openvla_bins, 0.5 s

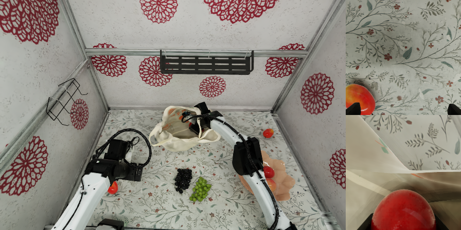R 133 69 1033, -22 23 95, 56 -77 32, 57. L -188 242 727, 7 33 94, 99 9 -11, 93. Camera 818, -1 -70 -71

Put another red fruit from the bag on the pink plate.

116 136 37 118 125 133 47 128 128 128 128 128 128 255
